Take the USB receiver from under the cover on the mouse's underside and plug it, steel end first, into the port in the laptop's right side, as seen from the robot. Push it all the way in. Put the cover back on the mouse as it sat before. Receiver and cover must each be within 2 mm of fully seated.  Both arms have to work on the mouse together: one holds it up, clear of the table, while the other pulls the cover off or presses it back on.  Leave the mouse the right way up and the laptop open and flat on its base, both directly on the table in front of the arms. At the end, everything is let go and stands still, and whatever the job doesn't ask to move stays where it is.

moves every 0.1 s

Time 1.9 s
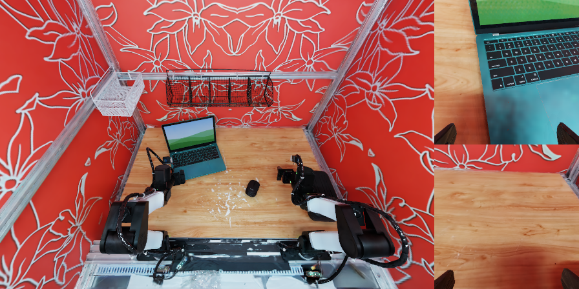C550 R593693377506544589600494496096 L443702373502558582599490504096

L510498504498499501500
L520496508497498502500
L531495513495496503500
L535493518494493504500
L533495518493491505500
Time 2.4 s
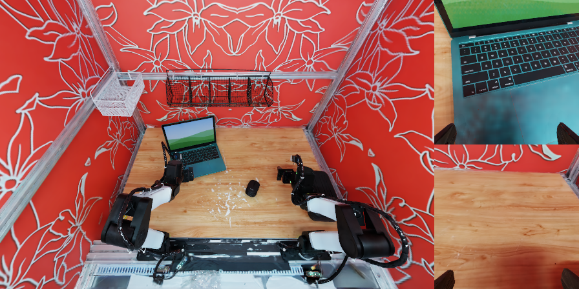C550 R593693377506544589600494496096 L456701377502561579600494502096

L531498516492489506500
L529502513492488506500
L529503512491488507500
L515503507493489505500
L515503507493489505500
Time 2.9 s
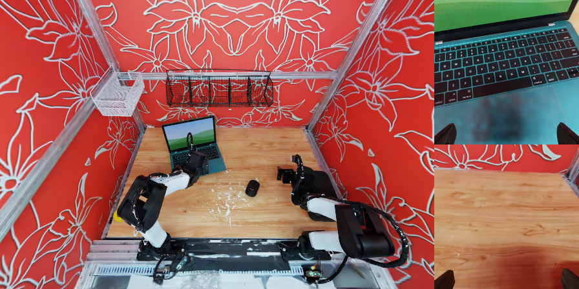C550 R593693377506544589600494496096 L471700383494567574600500509096

L519503507493490506500
L529503512492490507500
L522502507494493506500
L519504505493492506500
L518507505492491507500
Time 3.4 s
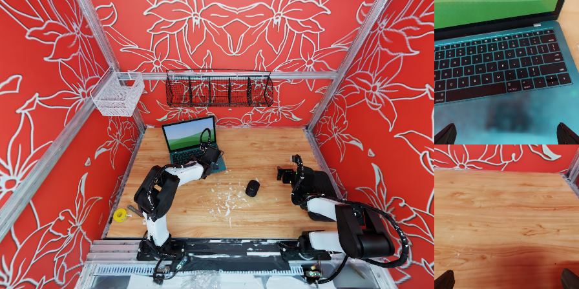C550 R593693377506544589600494496096 L483700389486571569599506515096

L524507509492491508500
L530509508492492508500
L525510504492492508500
L519511503492492508500
L508510499493492508500
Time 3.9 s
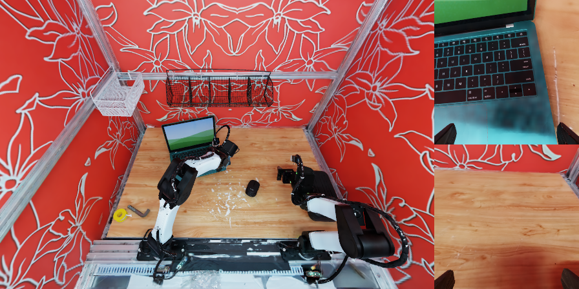C550 R593693377506544589600494496096 L498703395479575563597511520096

L504510498494493508500
L502510497494494507500
L503509498495495507500
L503508498496496506500
L502507497497497506500
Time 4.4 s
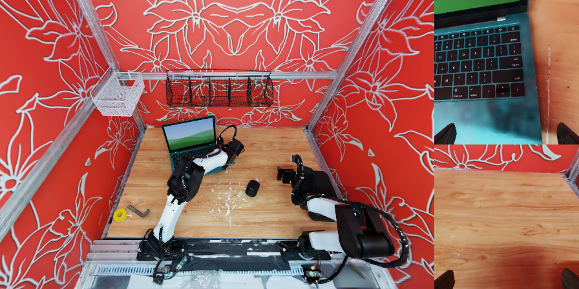C550 R593693377506544589600494496096 L502706396474577558596515523096

L501507498497497506500
L499505498498497505500
L498507498498497505500
L496509496498498505500
L497508497499498505500
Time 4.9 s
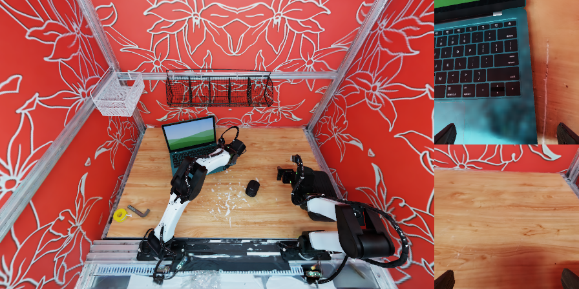C550 R593693377506544589600494496096 L503707396473578556596516524096

L497506497499498505500
L497504497499498504500
L496503498500498504500
L496502498500499504500
L496502498500499504500
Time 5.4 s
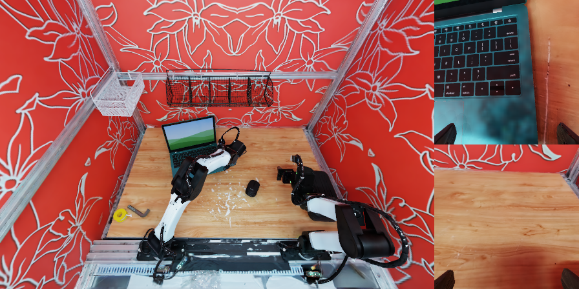C550 R593693377506544589600494496096 L503708396471578556595517524096

L497502498499499504500
L497502498
L498501499
hold
hold
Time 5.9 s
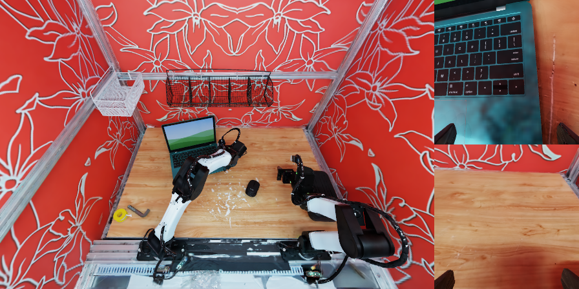C550 R593693377506544589600494496096 L502709396469577555595520525096

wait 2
L500501501
L500502501
L499505500
L498507500
L495510499
L493511498
L488511495
L485507494500502499500
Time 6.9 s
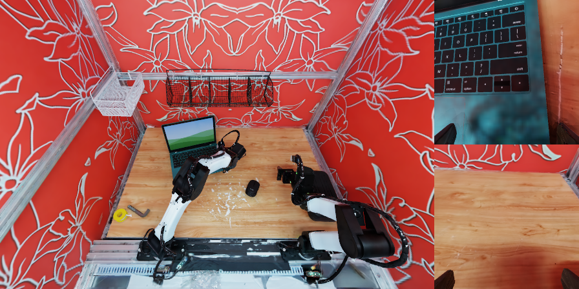C550 R593693377506544589600494496096 L501712395468577555595521525096

L479502489501505499500
L472501483500508500500
L466501478498512501500
L464501477497514501500
L460501476496516503500
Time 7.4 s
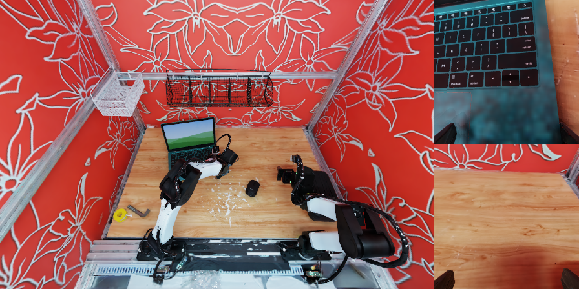C550 R593693377506544589600494496096 L494712388477576561597516516096

L461501478497516503500
L469500484497513504500
L472500486497511504500
L475501488498510504500
L474501487498509503500
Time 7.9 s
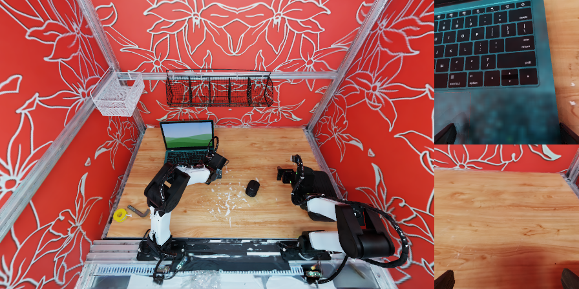C550 R593693377506544589600494496096 L486713382487576563599516502097

L474501487497508504500
L476501489497507504500
L479500491498505504500
L480501491498504504500
L479501491498504504500
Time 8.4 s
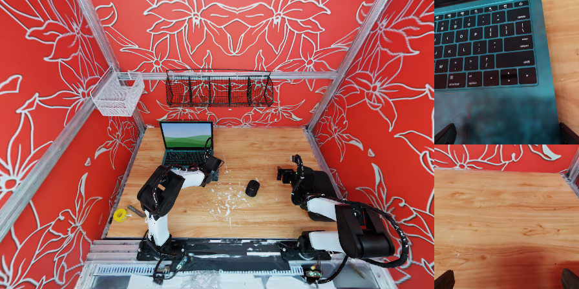C550 R593693377506544589600494496096 L483713380491576564599516495097

L478502489497504504500
L477501489497504504500
L479501491498503504500
L481501492498502504500
L483502493498501504500
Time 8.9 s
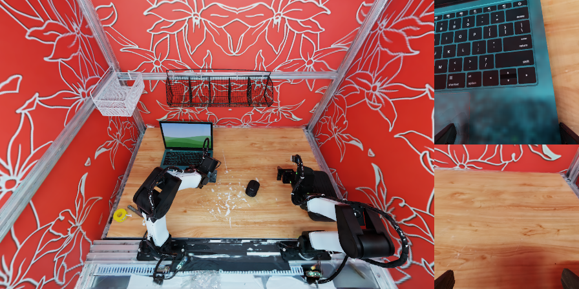C550 R593693377506544589600494496096 L481713379494577564598516491097

L483502493498500504500
L483502493498500504500
L483502493497500504500
L485501495498499504500
L489501497498499503500
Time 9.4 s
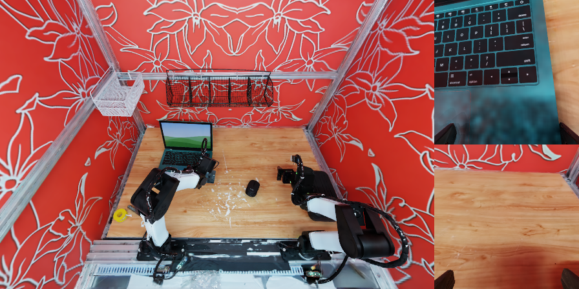C550 R593693377506544589600494496096 L479712378494577563598517490097

L492501498499499503500
L494501499
L495501499
L496501499
L496501499
L500498499
L504495499
L512487498
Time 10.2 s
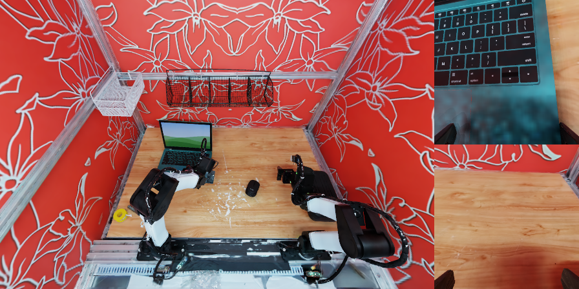C550 R593693377506544589600494496096 L478712377492578562598519490097

L521481497
L524471493
L526463489502500496500
L534456486504503492500
L544452484505506488500
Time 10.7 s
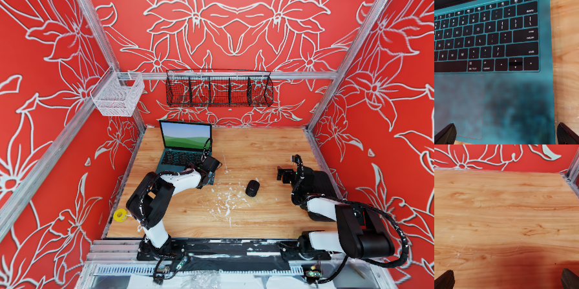C550 R593693377506544589600494496096 L477705371483579559596528491097

L570460482506512484500
L591468480505518481500
L603481475505519479500
L606489472504519478500
L607498469503517478500
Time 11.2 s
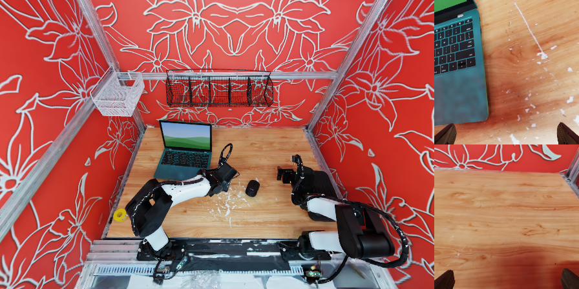C550 R593693377506544589600494496096 L500698360500577564594523474097

L608502469502516477500
L610502468502516476500
L610499467502515476500
L599495472502513476500
L588493475501511478500
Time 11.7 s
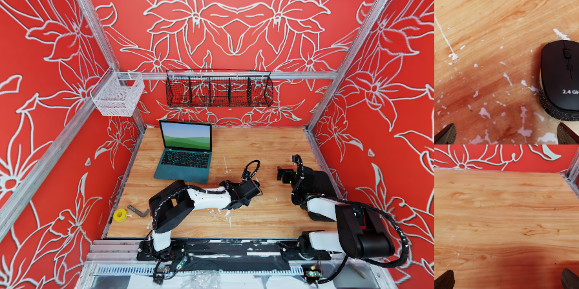C550 R593693377506544589600494496096 L528704348518575564589515457097

L565490483500508480500
L550488489500506482500
L540488492499504484500
L538489492499504485500
L537490491498504485500
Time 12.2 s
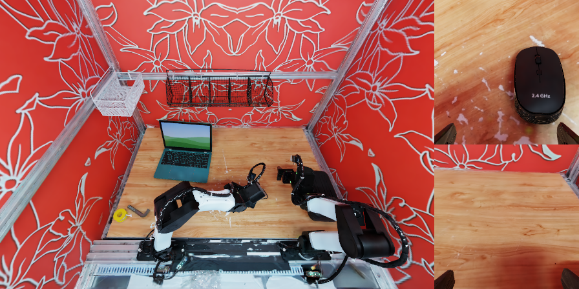C550 R593693377506544589600494496096 L533704347522573564589512456097

L537490491498505486500
L533491492498504487500
L526493492498504490500
L517496494498503493500
L508499498499502496500
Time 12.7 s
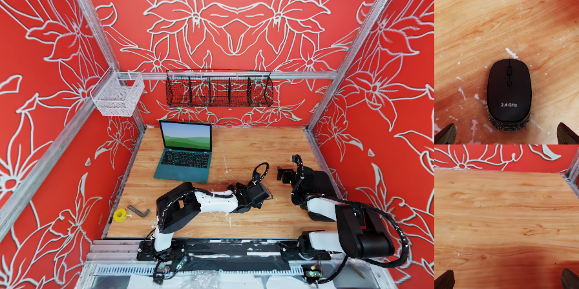C550 R593693377506544589600494496096 L542702345532571563588502453097

L503500500
hold
L498502500
L497502500
L497502500
L497502500
L497502500
L497502500
L497502500
L497502500
L497502500
L497502500
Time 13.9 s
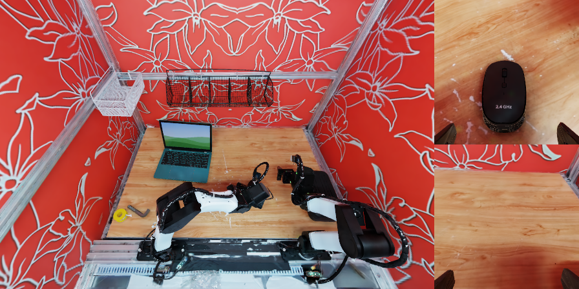C550 R593693377506544589600494496096 L543702345534571562588500452097

L498501500
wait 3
L501503505
L503507510
L509513518500502501500
L514514524
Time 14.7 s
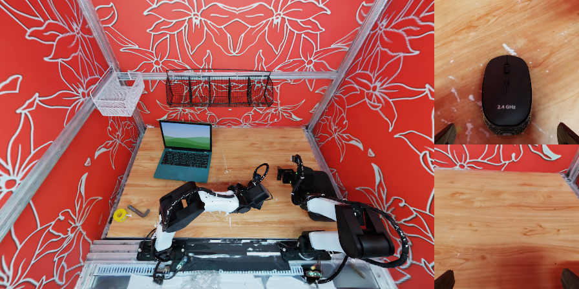C550 R593693377506544589600494496096 L542707347531573561588504452097

L516507525501502497500
L519501522501503495500
L520498517501503494500
L520499516501503494500
L516498513500502495500
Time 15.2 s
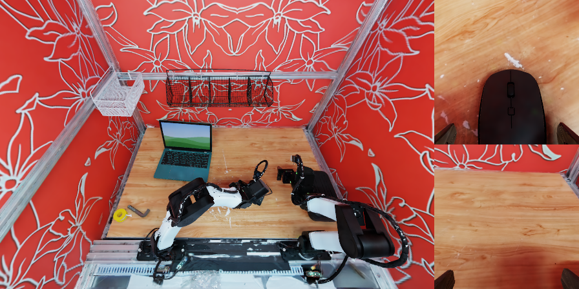C550 R593693377506544589600494496096 L545712353531573561587504451097

L514498511500502495500
L514496511500501495500
L514497511500501495500
L514498511500501495500
L513498510500501495500
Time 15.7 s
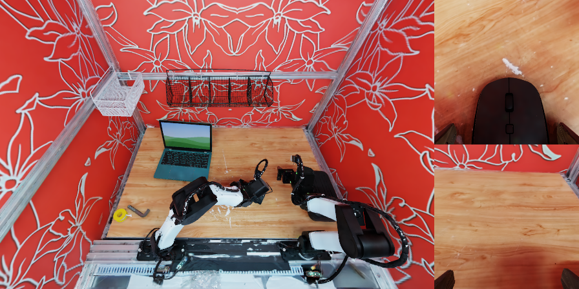C550 R593693377506544589600494496096 L547714355532572561587504451097

L512499510500501496500
L510498508500501496500
L508498506500501497500
L507498505499501497500
L506498504499501497500
L506498504499501497500
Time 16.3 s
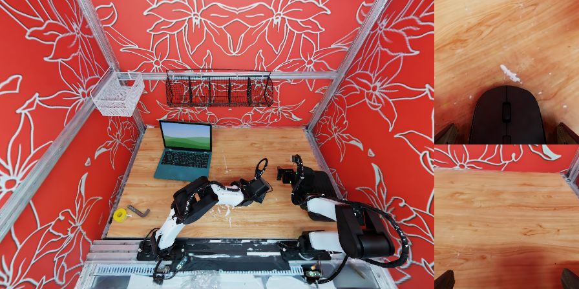C550 R593693377506544589600494496096 L548714356533571562587503450097

L506498504
L506498504
L505498503
L503498501
L502498500
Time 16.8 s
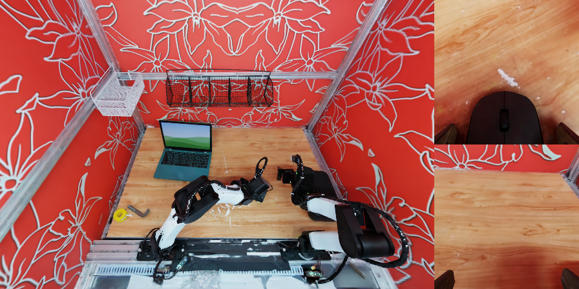C550 R593693377506544589600494496096 L549714357535572561586501450097

L502497500
L501497501
L501498501
L501498500
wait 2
L500499500500500500460
L500499500500500500460
L500499500500500500460
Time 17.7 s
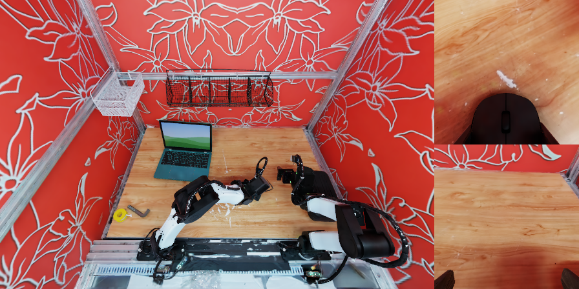C550 R593693377506544589600494496096 L549714357535571561586500450058

L500499500500500500460
L500499500500500500460
L500499500500500500460
hold
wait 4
R493497499503496496471 L500493500
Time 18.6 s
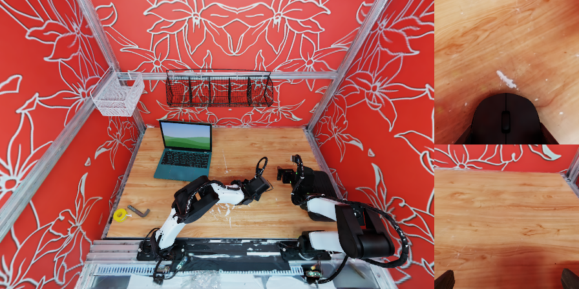C550 R593693377506544589600493496090 L549714358535571561586500450058

R486495498506492492471 L499487500
R474490496512486485483 L499474500
R463482497518480479500 L498462500500500498490
R457475498522476476500 L492455502496500490490
R457470499525475474500 L485452504492500482490
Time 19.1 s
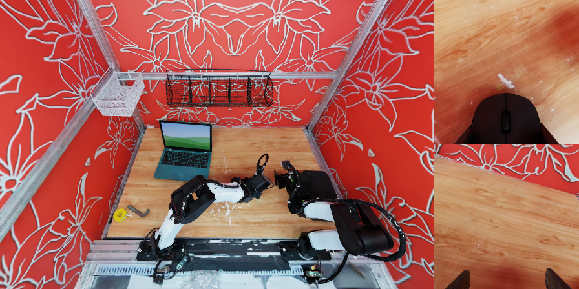C550 R582694374495535593595474515067 L549706358537572559586497449058

R455466499527474473500 L476459505486500475490
R453465498528473473500 L470471503482501471490
R452465497528473473500 L473478500479502467490
R452466495528472473500 L479476497479504464490
R451467493528472473500 L484470496479505462490
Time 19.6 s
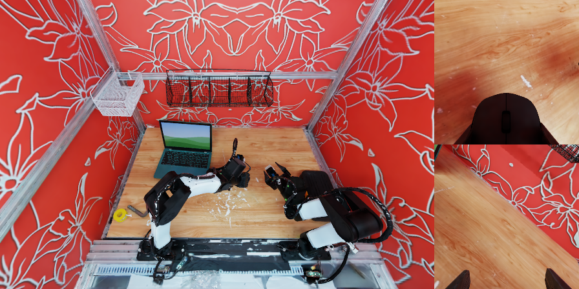C550 R565687372471516594573440533067 L534698363557569545582460458058

R450469491527472473500 L486464495480505460490
R448470491527471473500 L486461495481505459490
R448470492527471474500 L484461494481506459490
R448472493527471474500 L484460494481506459490
R448476491526471473500 L483459494482507459490
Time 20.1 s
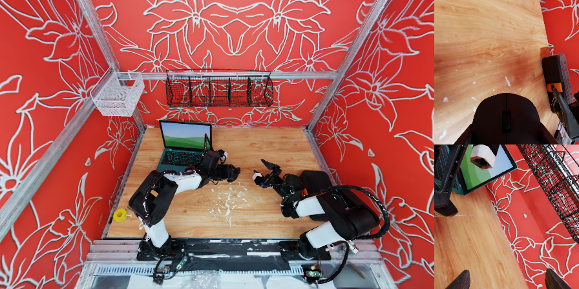C550 R548678370443504582538413531067 L523691366581549532556421478058

R448482490524471472500 L482456492482507459490
R449486489522471471500 L481455492483508459490
R453490490518476475500 L480455492483508460490
R456492491515480480500 L479458492484509460490
R462498494509487487500 L482467490486509467490
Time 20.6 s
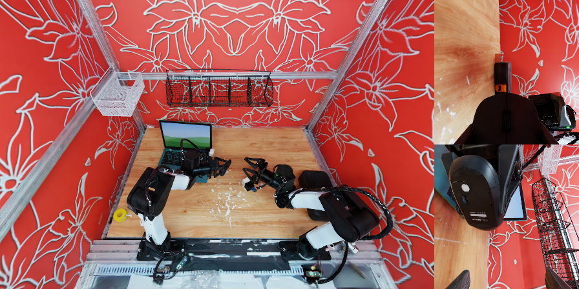C550 R530672367422506563504401514067 L512681369596514526514401500058

R466502498505493492500 L485472488489508473490
R474505502501497495500 L492474486495508482490
R480505505500499497500 L496479486499507488490
R489500507 L498487488501505494490
R494498507 L499495490500503497490
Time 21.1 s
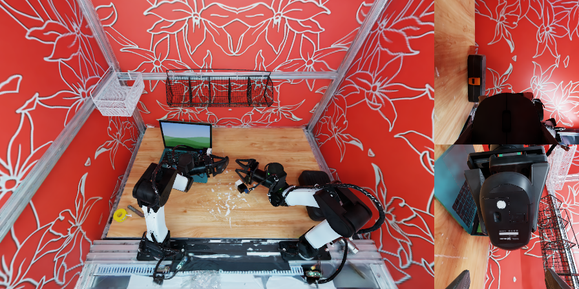C550 R522674366419509558498401513067 L510674368598497521495400506058

R496498505 L498499492
R496497504 L498501492
R496497504 L498501494
R496497503 L499501496
R497498503
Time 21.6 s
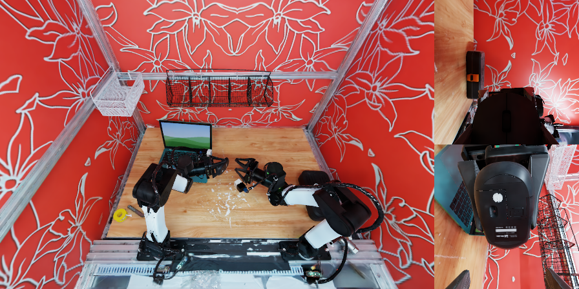C550 R521674367419509558498401512067 L510674366598496520494400507058

R498500501
hold
hold
hold
hold
R495499495499500501500
